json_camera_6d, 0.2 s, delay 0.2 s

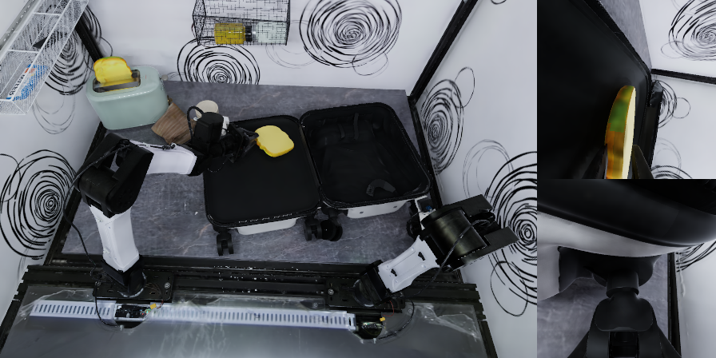R 450 104 944, -1 -53 85, 92 -34 -20, 42. L -46 -125 972, 70 -27 66, 33 -69 -64, 21. Camera 894, 2 -51 -86
{"right": {"position": [0.450, 0.104, 0.944], "rotation": [-0.395, -0.774, -0.495, 0.919, -0.341, -0.199], "gripper": 0.042}, "left": {"position": [-0.046, -0.125, 0.972], "rotation": [-0.630, -0.668, 0.397, 0.330, -0.693, -0.641], "gripper": 0.021}}

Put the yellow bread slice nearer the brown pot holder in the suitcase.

{"right": {"position": [0.443, 0.105, 0.945], "rotation": [-0.384, -0.773, -0.505, 0.923, -0.343, -0.178], "gripper": 0.036}, "left": {"position": [-0.082, -0.136, 0.905], "rotation": [-0.652, -0.673, 0.349, 0.352, -0.676, -0.647], "gripper": 0.054}}
